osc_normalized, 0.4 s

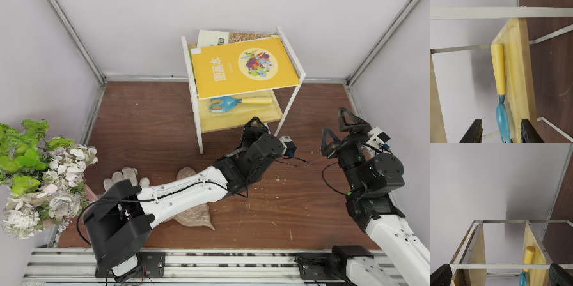R 355 -278 259, 99 13 -1, 0 -3 -100, 92. L 371 -63 211, 93 -17 -31, -30 9 -95, 37. Camera 9 58 769, 47 0 -88, 1 -100 1

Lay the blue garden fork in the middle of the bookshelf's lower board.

[0.000, 0.000, 0.000, 0.000, 0.000, 0.000, -0.97, -0.005, 0.000, 0.008, 0.000, 0.000, 0.000, 0.21]
